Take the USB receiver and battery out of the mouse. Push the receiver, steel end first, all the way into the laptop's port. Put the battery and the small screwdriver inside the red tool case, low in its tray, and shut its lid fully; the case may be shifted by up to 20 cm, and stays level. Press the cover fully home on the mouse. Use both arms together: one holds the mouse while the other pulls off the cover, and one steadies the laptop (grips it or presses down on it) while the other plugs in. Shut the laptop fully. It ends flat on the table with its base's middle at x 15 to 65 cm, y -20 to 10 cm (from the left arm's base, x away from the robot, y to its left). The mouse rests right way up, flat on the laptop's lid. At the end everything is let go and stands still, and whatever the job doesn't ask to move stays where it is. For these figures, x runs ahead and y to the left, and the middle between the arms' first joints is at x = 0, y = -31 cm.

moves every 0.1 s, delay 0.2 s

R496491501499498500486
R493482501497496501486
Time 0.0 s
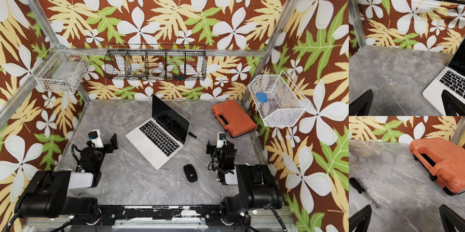C551 R563701371501534594600493501094 L412688369500514599599488501095

R490472503497494502492
R488468505496493502500
R487477502492492502500
R486485499489492501500
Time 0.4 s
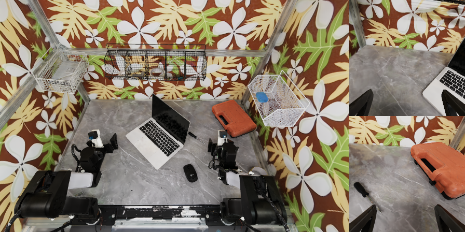C551 R562694371499533594600494503081 L412688369500514599599488501095

R485485498489491501500
R485482498490491502500
R484479499491491502500
R483477499492491502500
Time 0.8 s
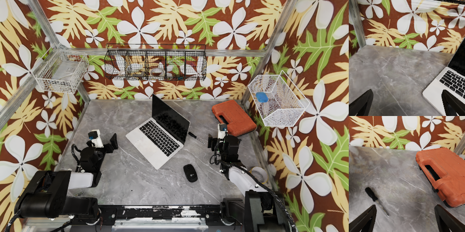C551 R560686373493539592599496509081 L412688369500514599599488501095

R483475498493491502500
R483474498493490502500
R483473497493490502500
R483472498494490502500
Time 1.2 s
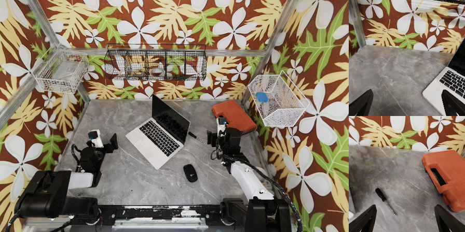C551 R556679374486545588599499516081 L412688369500514599599488501095

R481474498494490502500
R479476498493490502500
R475479499492490502500
R473482500492490502500
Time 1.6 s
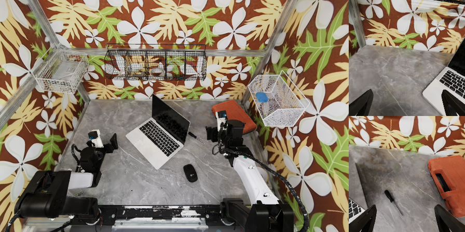C551 R552670375479548585597501523081 L412688369500514599599488501095

R469486500492490502500
R467487501492490503500
R464487502492491503500
R463487503493491503500
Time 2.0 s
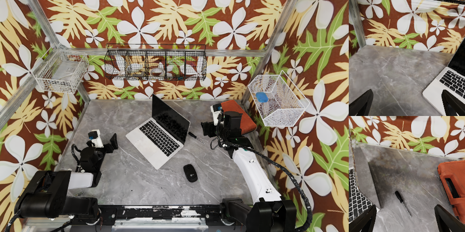C551 R545663376471553580595504532081 L412688369500514599599488501095

R465487503493492503500
R470489503494494503500
R476490502494495503500
R484493500496497503500
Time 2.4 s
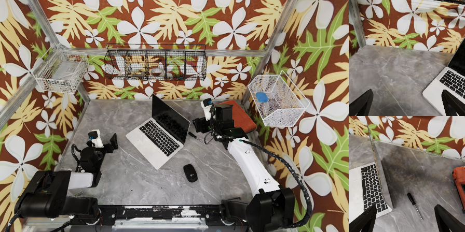C551 R533660377463557573591507541081 L412688369500514599599488501095

R486494500497498503500
R486493500497497503500
R485491501498497503500
R486490502498497503500
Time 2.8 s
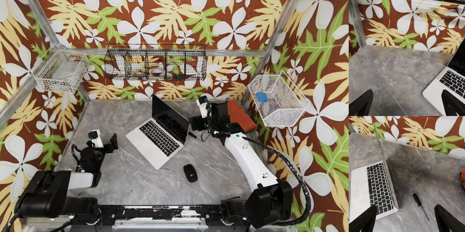C551 R529659378460560569590510543081 L412688369500514599599488501095

R486492501498497503500
R486492501498497502500
R486492501498497502500
R489493501498498502500
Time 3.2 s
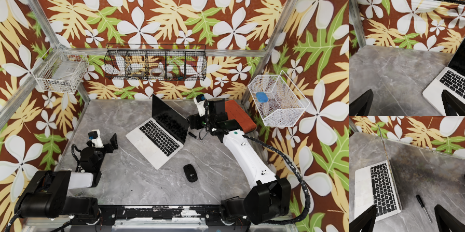C551 R526658379458561568589511545081 L412688369500514599599488501095

R492493500
R494495500
R495495500
R495494500
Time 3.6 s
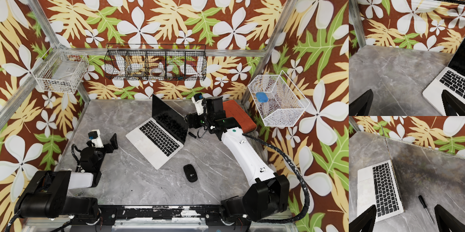C551 R524657379457562566588512546081 L412688369500514599599488501095

R495494501
R496495501
R497497500
hold
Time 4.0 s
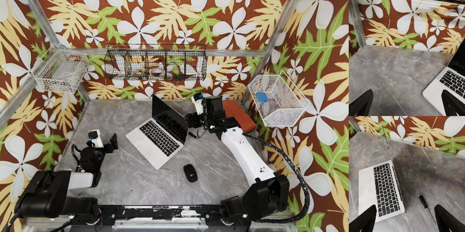C551 R523656379457562566588513546081 L412688369500514599599488501095

hold
hold
hold
hold
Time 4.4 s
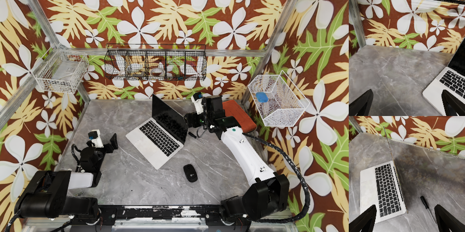C551 R523656379456562565588514546081 L412688369500514599599488501095

R498508501503497502474
R495517502506495504474
R493525503508493505487
R492524503510492506500
R492512506515491507500
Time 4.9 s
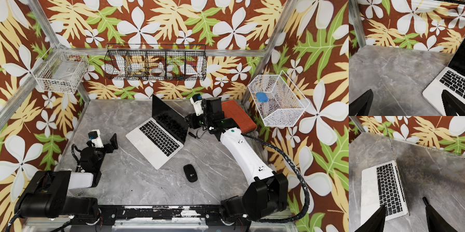C551 R521661378453561564586516549056 L412688369500514599599488501095

R493507508517491508500
R493508509518491508500
R493509509517491508500
R495503508514493506500
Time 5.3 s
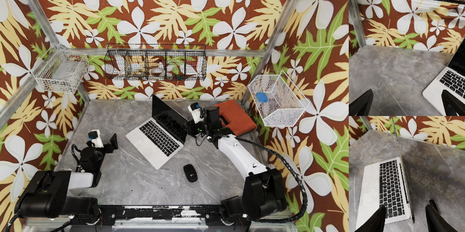C551 R518671378444555562581519556056 L412688369500514599599488501095

R496505507513494505500
R496505506513495505500
R497509505511495504500
R500508504508496502500
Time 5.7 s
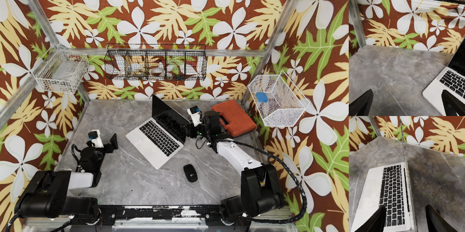C551 R516675379436545563575519563056 L412688369500514599599488501095

R501504504508497502500
R502503503508497502500
R501507502508497502500
R502511502506498502500
